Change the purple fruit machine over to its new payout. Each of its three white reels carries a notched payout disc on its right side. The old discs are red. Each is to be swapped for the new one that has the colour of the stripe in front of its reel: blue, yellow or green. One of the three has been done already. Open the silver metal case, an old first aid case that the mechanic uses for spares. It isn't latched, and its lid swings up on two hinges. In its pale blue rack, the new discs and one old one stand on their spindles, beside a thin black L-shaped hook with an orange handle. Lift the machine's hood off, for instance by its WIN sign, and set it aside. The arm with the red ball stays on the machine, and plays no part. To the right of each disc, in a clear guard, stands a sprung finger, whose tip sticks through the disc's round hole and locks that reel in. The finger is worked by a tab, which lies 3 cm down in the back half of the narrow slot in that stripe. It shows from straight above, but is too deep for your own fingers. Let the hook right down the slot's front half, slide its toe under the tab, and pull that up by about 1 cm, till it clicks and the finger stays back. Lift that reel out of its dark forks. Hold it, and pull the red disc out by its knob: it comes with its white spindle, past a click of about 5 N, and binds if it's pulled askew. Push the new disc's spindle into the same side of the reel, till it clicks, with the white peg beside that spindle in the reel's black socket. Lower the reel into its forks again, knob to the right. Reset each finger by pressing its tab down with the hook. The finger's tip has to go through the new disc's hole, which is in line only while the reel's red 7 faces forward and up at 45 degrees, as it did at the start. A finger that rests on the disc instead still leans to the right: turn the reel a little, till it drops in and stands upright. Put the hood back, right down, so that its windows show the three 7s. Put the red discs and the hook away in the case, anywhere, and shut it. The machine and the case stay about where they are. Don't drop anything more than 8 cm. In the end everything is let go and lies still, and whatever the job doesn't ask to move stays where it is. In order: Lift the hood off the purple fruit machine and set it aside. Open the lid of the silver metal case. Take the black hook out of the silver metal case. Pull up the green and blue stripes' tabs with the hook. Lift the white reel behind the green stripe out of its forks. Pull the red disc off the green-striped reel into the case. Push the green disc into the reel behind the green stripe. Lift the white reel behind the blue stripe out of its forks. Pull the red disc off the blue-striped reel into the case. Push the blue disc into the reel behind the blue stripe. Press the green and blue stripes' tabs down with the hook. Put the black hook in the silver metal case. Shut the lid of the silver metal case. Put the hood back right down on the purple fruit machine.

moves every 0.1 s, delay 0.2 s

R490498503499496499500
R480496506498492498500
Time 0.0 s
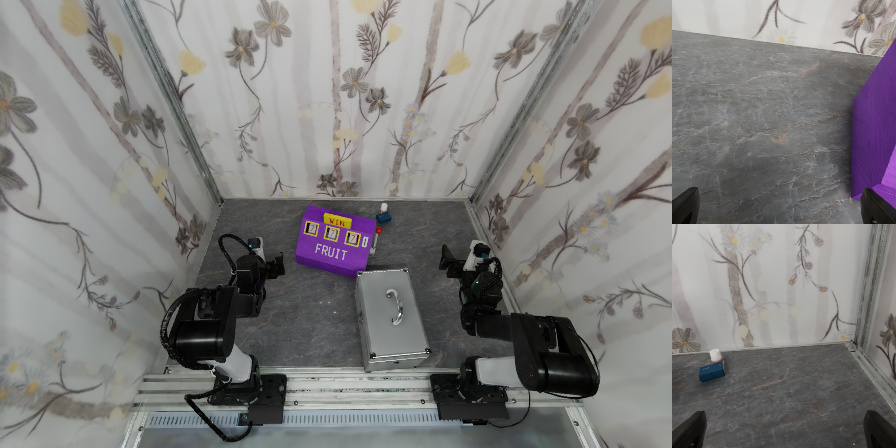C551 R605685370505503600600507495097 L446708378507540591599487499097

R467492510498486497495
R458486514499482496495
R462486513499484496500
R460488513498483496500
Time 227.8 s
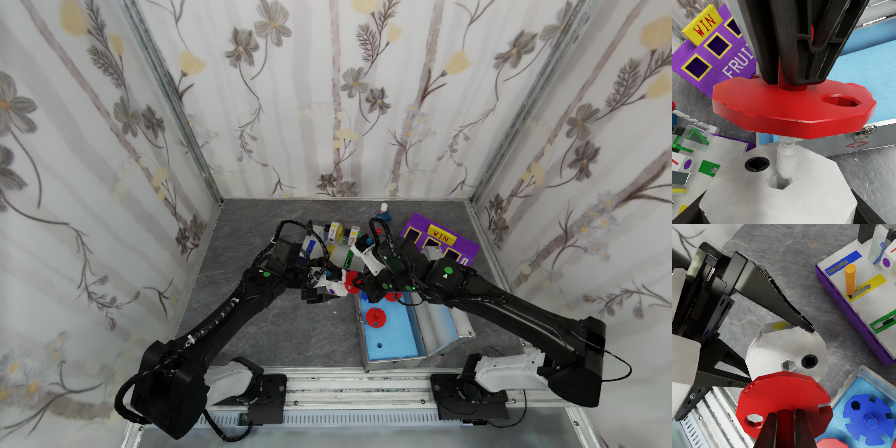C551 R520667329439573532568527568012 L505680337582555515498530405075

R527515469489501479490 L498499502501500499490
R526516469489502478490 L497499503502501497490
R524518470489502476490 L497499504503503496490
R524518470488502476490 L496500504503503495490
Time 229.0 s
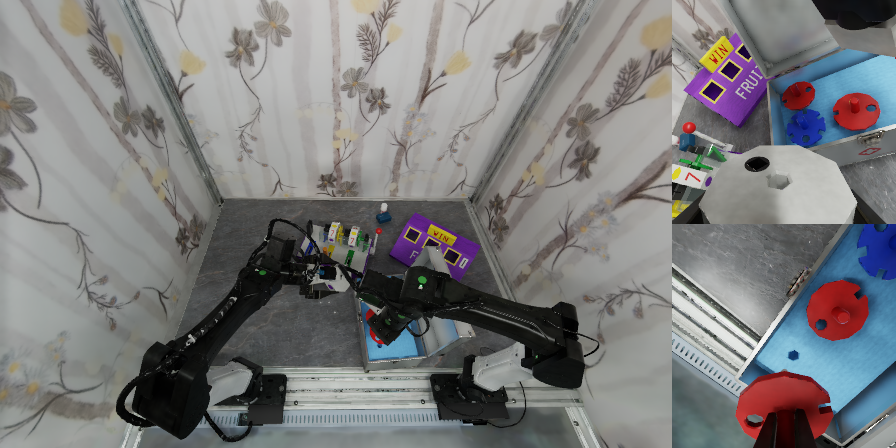C551 R535683304489599503577507563012 L505676338587547514494539408075

R504515497 L497512499496499501490
R501511499 L498506500
R499507500 L499502500
R499506500
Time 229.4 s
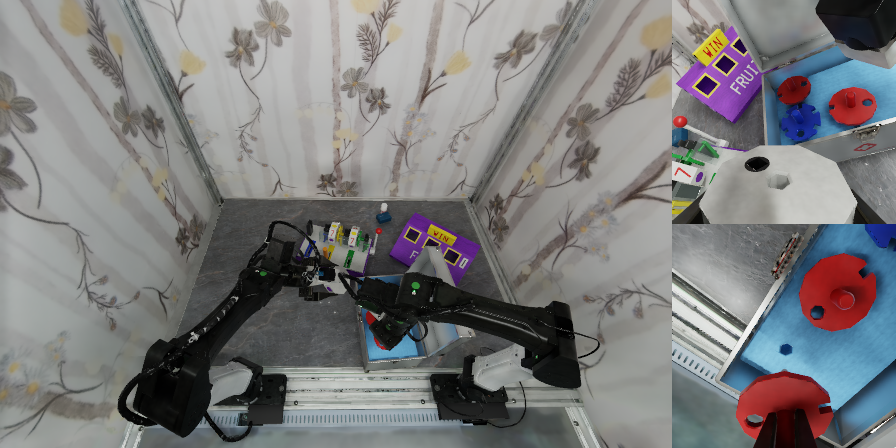C551 R538689302494600501578504562012 L504680338587548513494536407075

R500505500
R501506500
R501504500
hold
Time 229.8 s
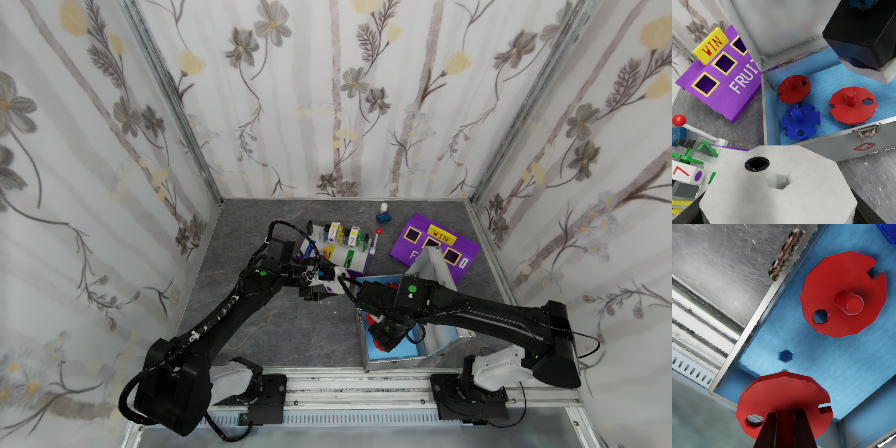C551 R538692302494600501579504562012 L504680338587548513495535407075

R500497500
R500496500
R501496499
R502496499
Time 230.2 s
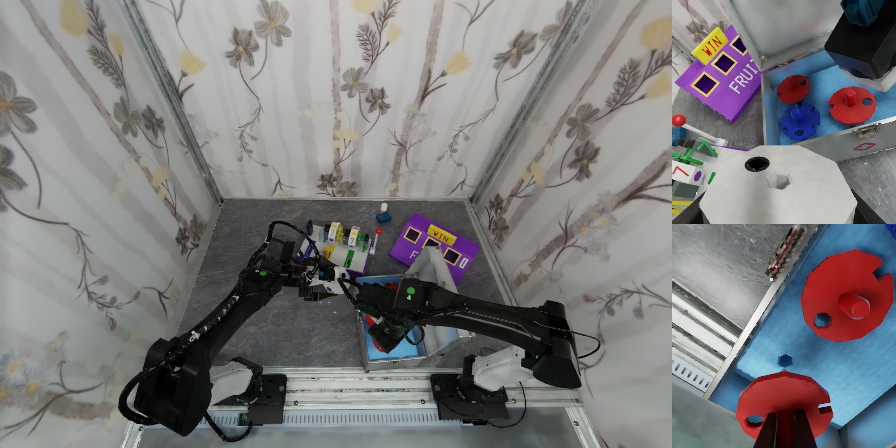C551 R537694302494600501579504562012 L504680338587548513495535407075

R502496499
R502496500
R502498500
R502500500
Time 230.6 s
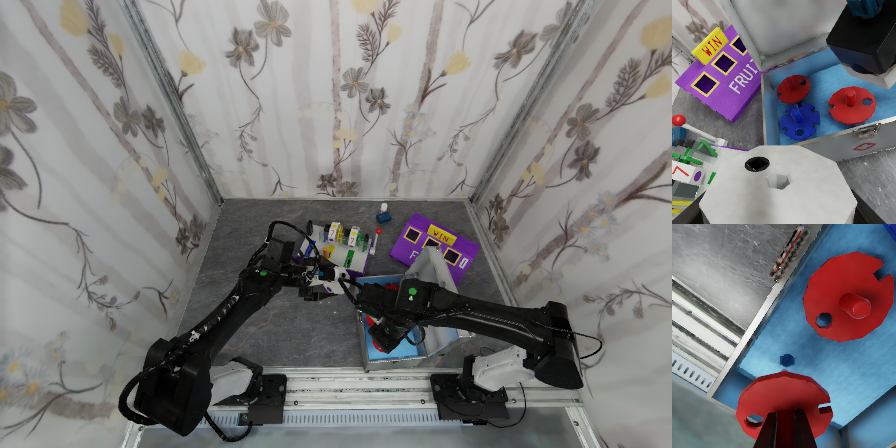C551 R537693302492600502578505562012 L504680338587548513495535406075

hold
hold
hold
hold
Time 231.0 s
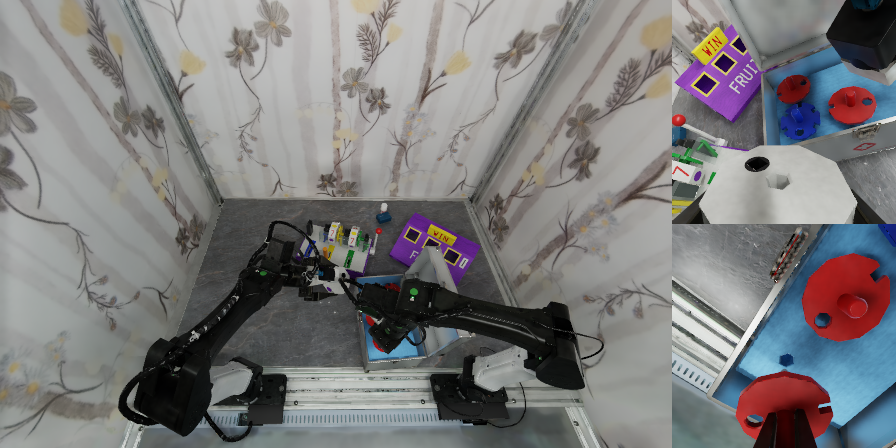C551 R537693302492600503578504562012 L504680338587548513495535406075

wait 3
R499502501499500499490
R498504503
R497506503499500497490
R496508504498500496490
R495510503498500495490
R494509504498500496490
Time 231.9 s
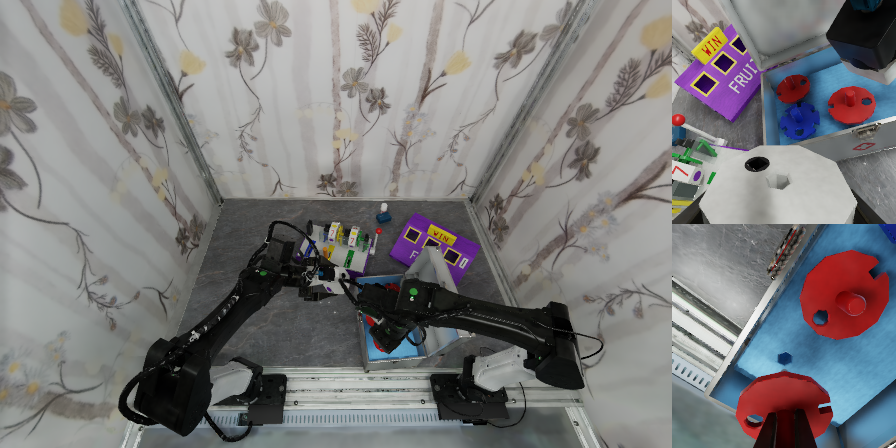C551 R538693302494600502578503562012 L504680338587548513495535406075

R494507504498500497490
R493506505499500497490
R493507504
R493510504499500497490
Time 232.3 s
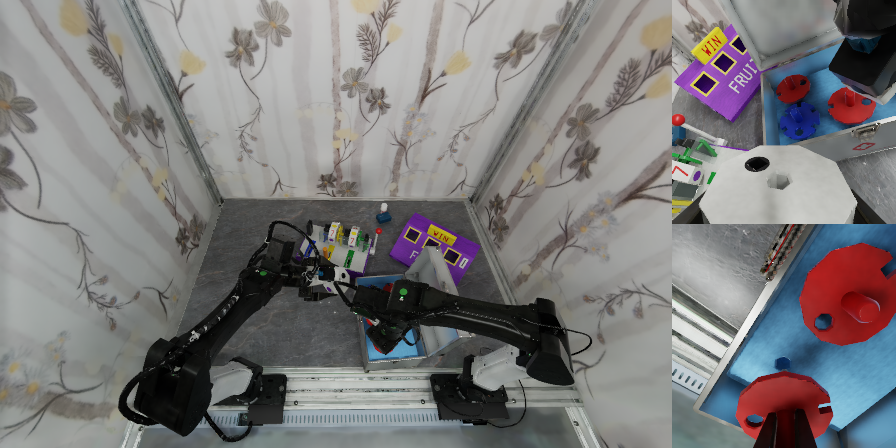C551 R538696302499600500578501562012 L504680338587548513495535406075

R493513504500500499490
R494516504501500500490
R494518504
R494521503502500502490
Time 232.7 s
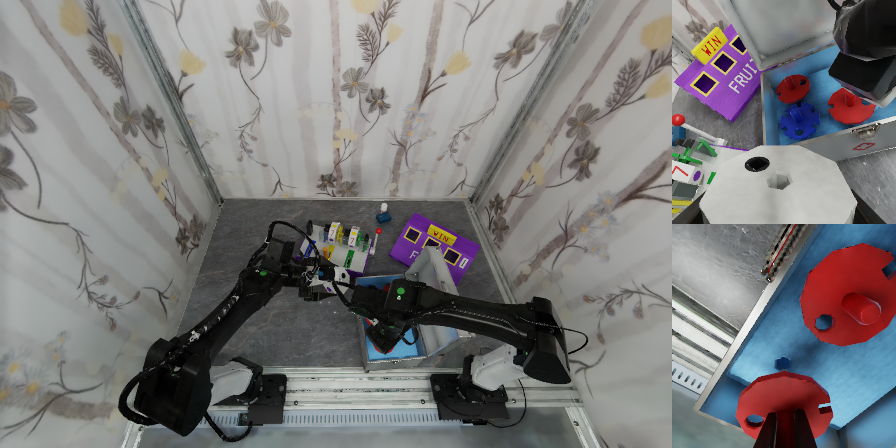C551 R538696302500600499578500562012 L504680338587548513495535406075

R494524503503500502490
R493526503503500502490
R492526504
R492526504
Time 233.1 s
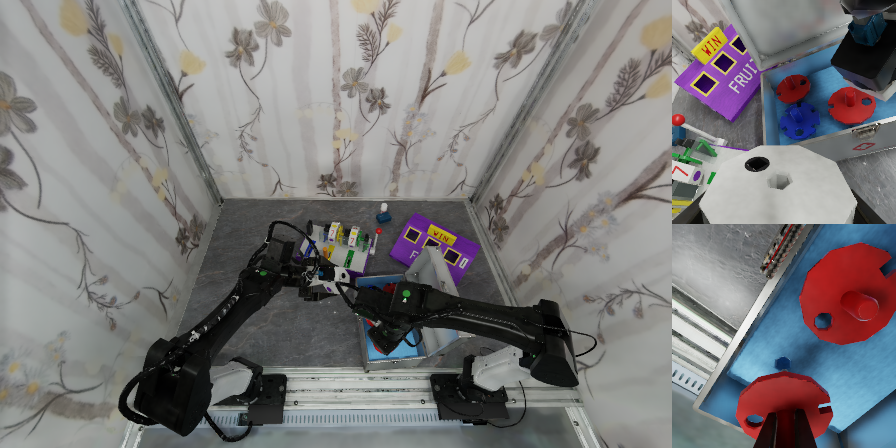C551 R538696302496600502578502562012 L504680338587548513495535406075

R492526505
R492526505
R491526505
R491526504
R491525504
R492526505
R492520504500500499490
R493514504500500501490
R494508503501500502490
R495502503502500504490
R495495503502500505490
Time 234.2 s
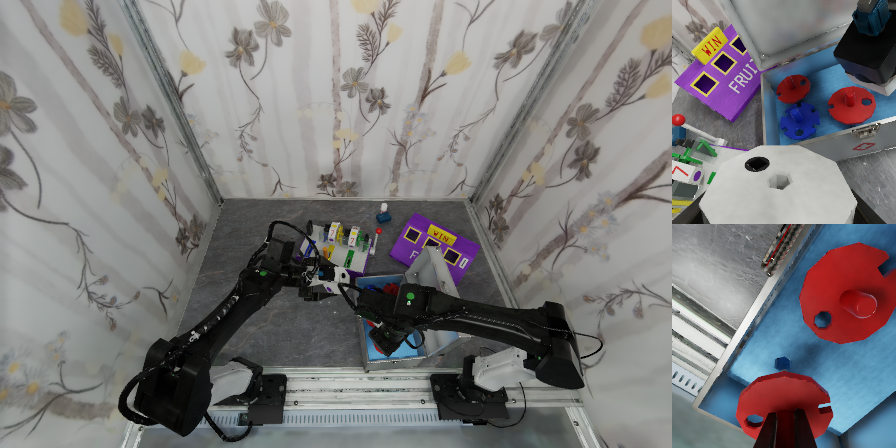C551 R538696302495600503578502562012 L504680338587548513495535406075

R496490502502500506490
R496484502503500507490
R497481502503500507490
R496488502502500504490
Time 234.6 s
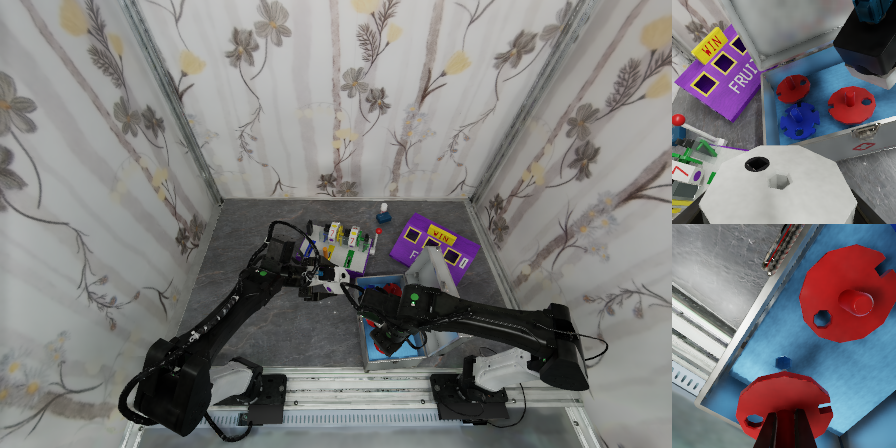C551 R538695302491599505578504562012 L504680338587548513495535406075

R495495502500500501490
R493500503499500499490
R492502503499500498490
R492502503
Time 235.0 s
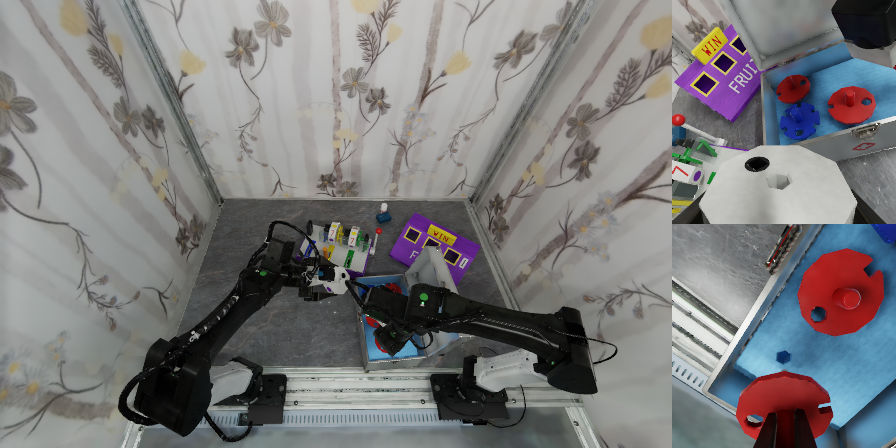C551 R539693302489599506578505562012 L504680338587548513495535406075

R493500503
R494498503
R494498503
R494498503
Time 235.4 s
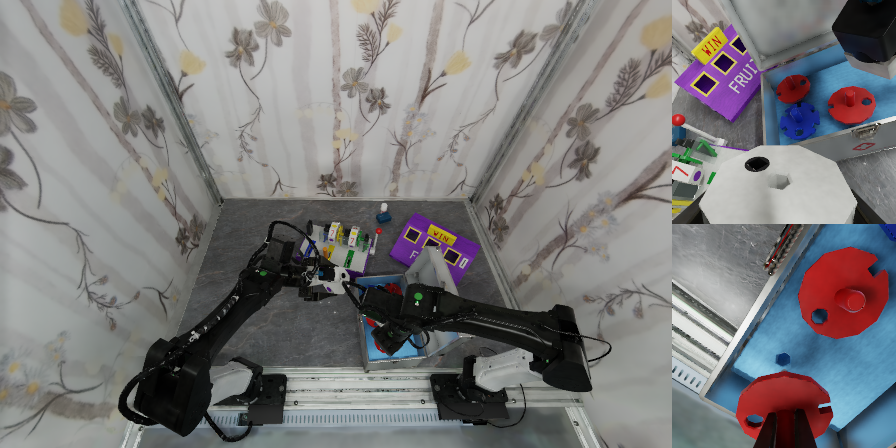C551 R538694302491599505578504562012 L504680338587548513495535406075

R494498503
R494498503
R496499502
R498500501
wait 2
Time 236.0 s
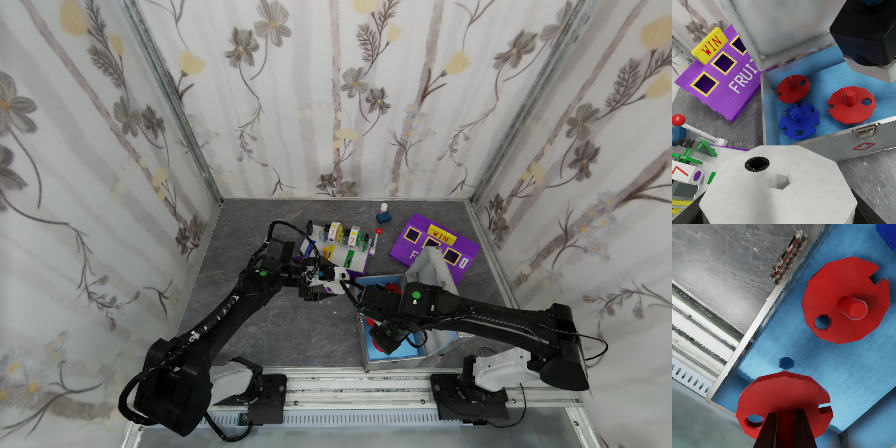C551 R537693302491599505578504562012 L504680338587548513495535406075

R498502501500500500490
R498504502499501499490
R497505502499501498490
R497506502499501498490
R497503502
R498501502
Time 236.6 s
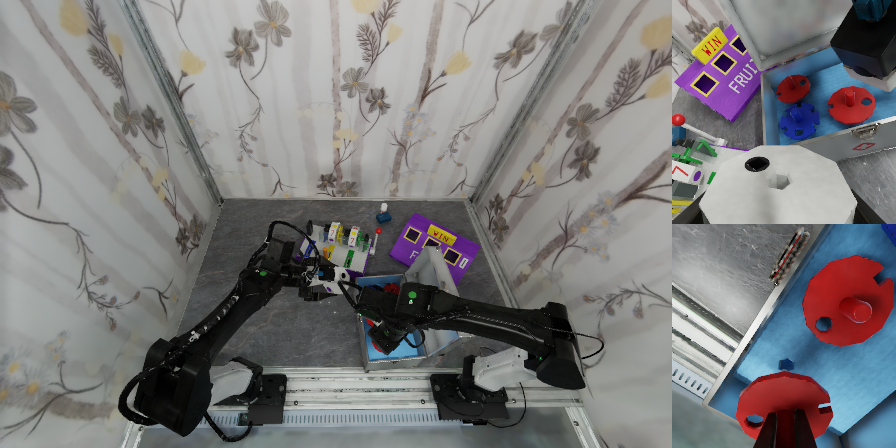C551 R537695303493600504578503562012 L504680338587548513495535406075

R498499502
R498499502
R499500502
hold
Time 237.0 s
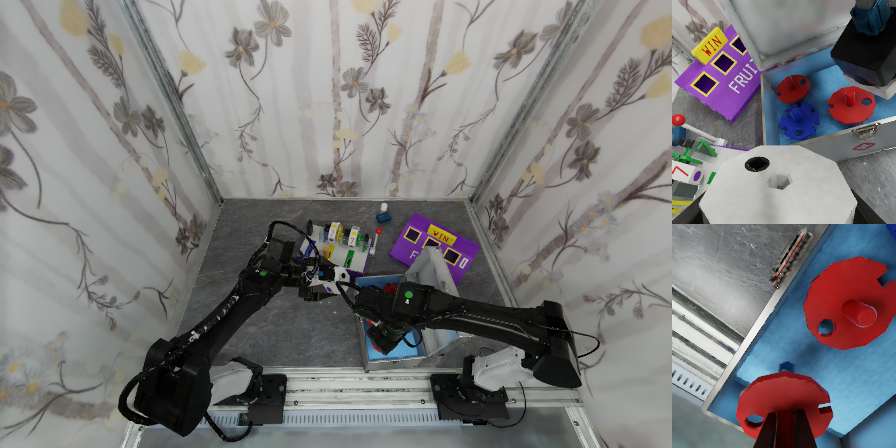C551 R537695303494600504578502562012 L504680338587548513495535406075

hold
hold
hold
hold
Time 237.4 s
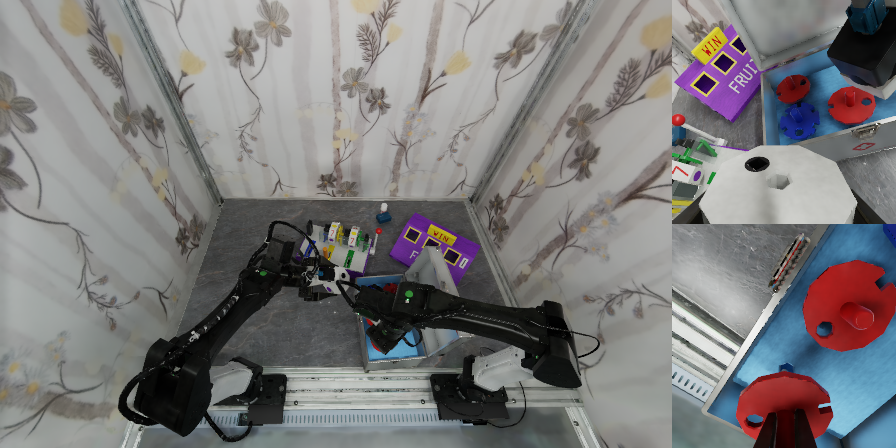C551 R536695303493600504578503562012 L504680338587548513495535406075

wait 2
R501501500
R501501501500501499490
R502501502
R501504501499501498490
R500505501499501497490
R499507501498500497490
R498507501498500497490
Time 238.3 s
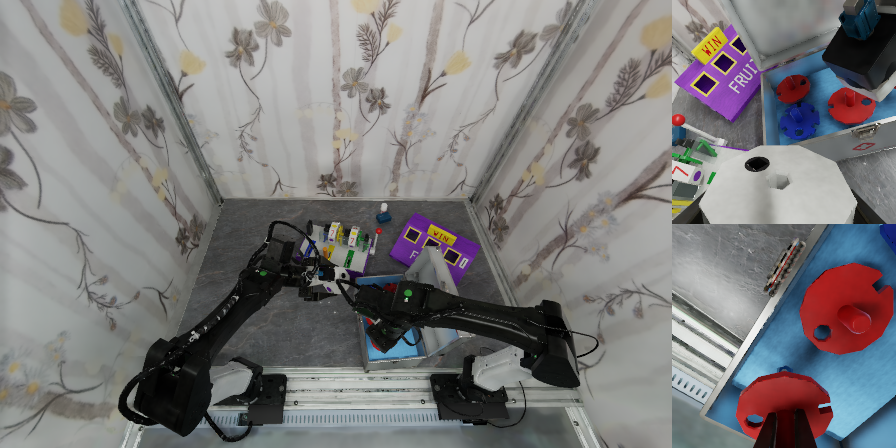C551 R536696304495600504579502561012 L504680338587548513495535406075

R498506500
R498506500500500499490
R499504500
R499506500
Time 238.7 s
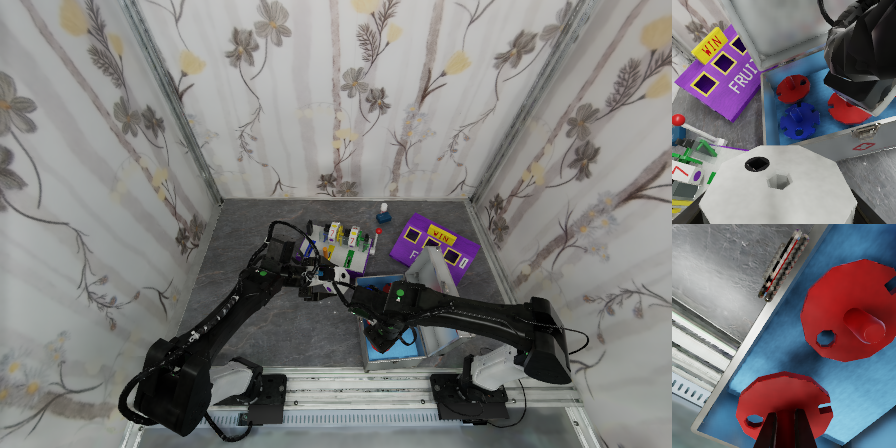C551 R536698304498600502579501561012 L504680338587548513495535406075

R500509499501499500490
R500509499
R500511499502499501490
R501511499
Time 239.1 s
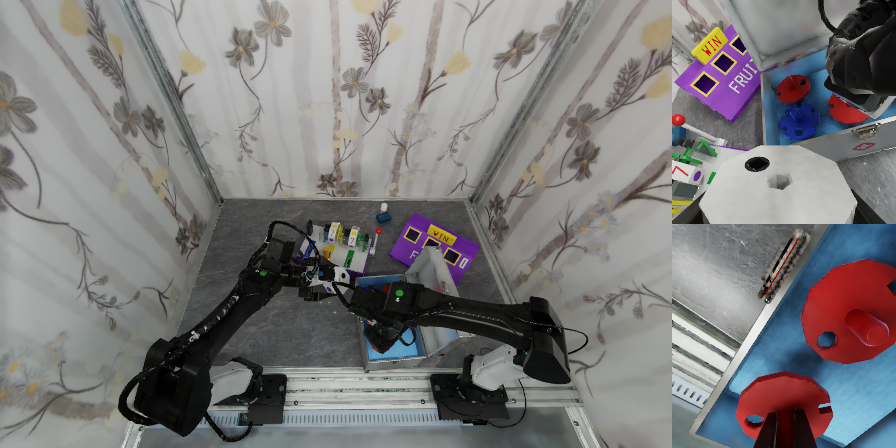C551 R536699304498600502579501561012 L504680338587548513495535406075

R501510499
R501505500
R501502500
R501502500
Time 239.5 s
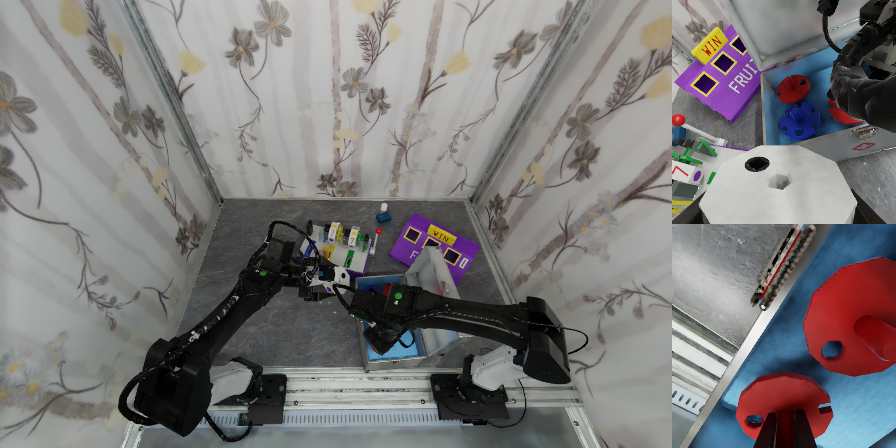C551 R536702304498600502579501561012 L504680338587548513495535406075

R502501500
R501502500
hold
hold
hold
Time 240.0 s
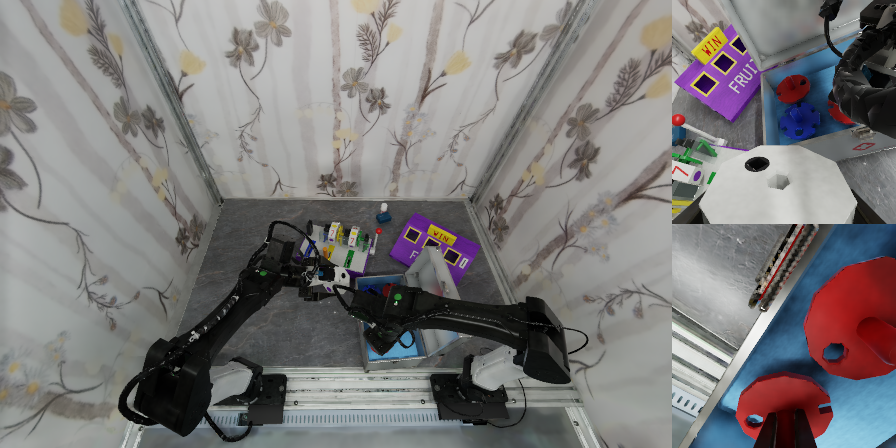C551 R536703304497600502579501561012 L504680338587548513495535406075

hold
hold
hold
R501499500501499500518
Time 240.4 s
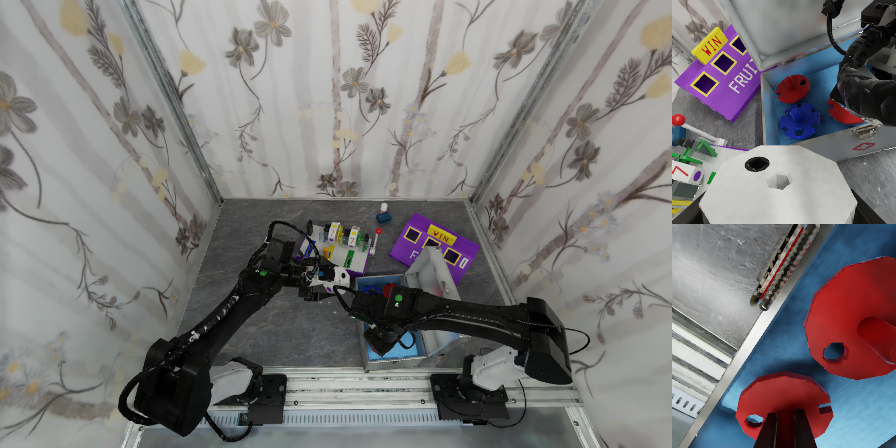C551 R536703303497600503579501561012 L504680338587548513495535406075

R501499500501499500518
R501499500500500500515
hold
R501501498
R501501498
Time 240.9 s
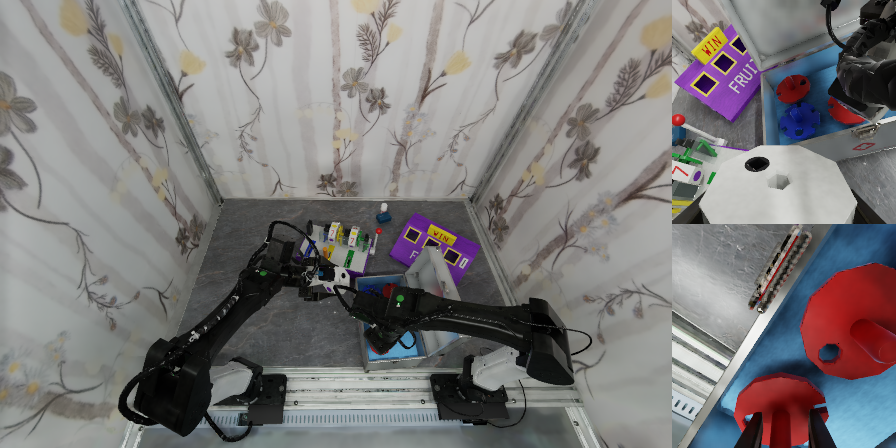C551 R536703304496600505579500561029 L504680338587548513495535406075

R501491498
R501481498
R499472505500499501500
R498467513502499503500
R498476526505498505500
R500485537507497506500
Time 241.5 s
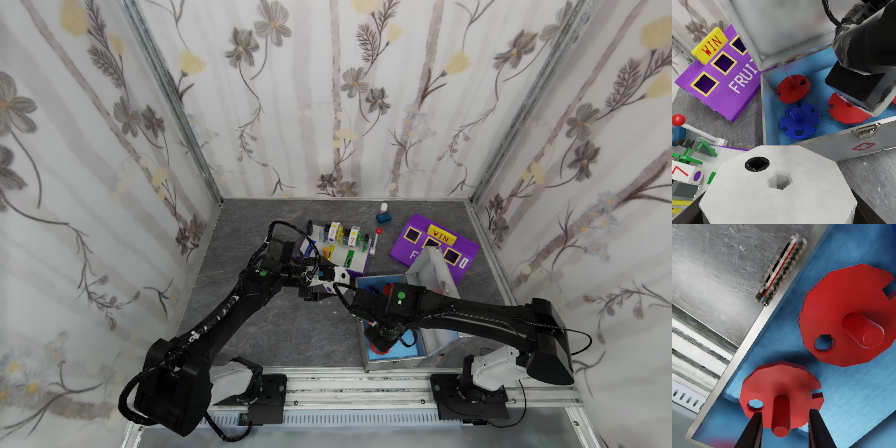C551 R536698305496600505579500561029 L504680338587548513495535406075

R499492540508496505500
R495494543510494507500
R490494546511493509500
R489495547511494509500
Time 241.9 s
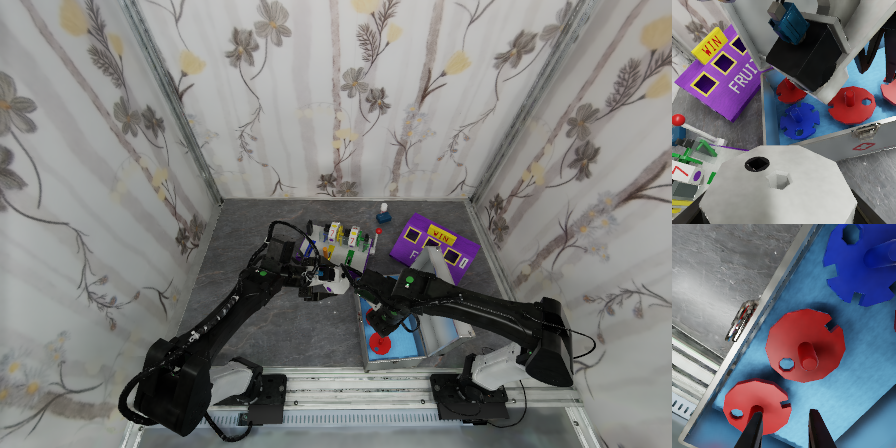C551 R537694315491599510579501561029 L504680338587548513495535406075

R489496545511494509500
R489497539510494507500
R490499534509494506500
R491501529507495505500
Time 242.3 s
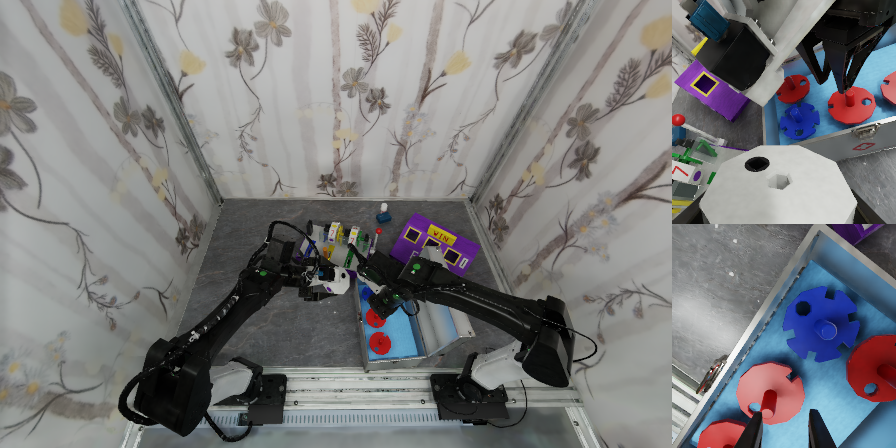C551 R536693327484597518578501563029 L504680338587548513495535406075

R491502525506496504500
R492504517504496503500
R493504514503496502500
R494505513502497502500
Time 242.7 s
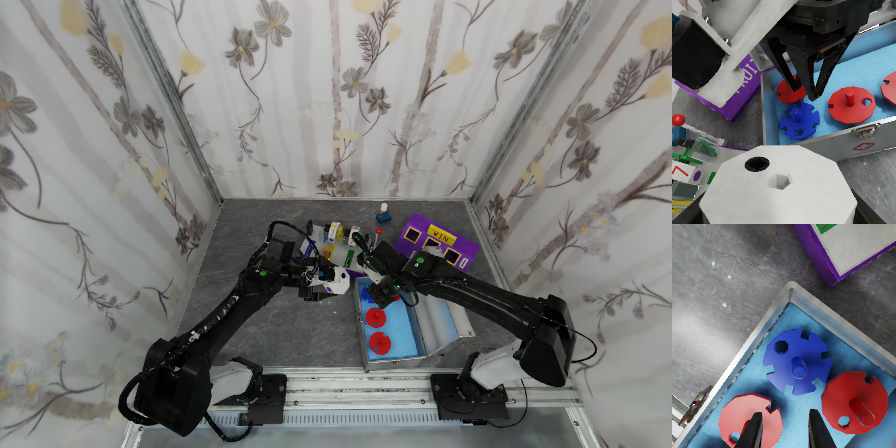C551 R535692334478594525576500565029 L504680338587548513495535406075

R494504515502498503500
R494505515502498503500
R493504514502498503500
R493505512501497502500
